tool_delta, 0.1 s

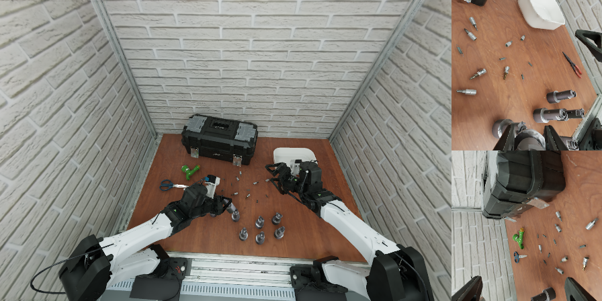R 191 667 426, -59 45 67, 40 89 -24, 81. L -2 718 329, 74 51 44, 67 -62 -41, 25. Camera 870, -1 77 64, 100 1 0

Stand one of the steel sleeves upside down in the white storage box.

R487482510519499520499 L575522525485517452475
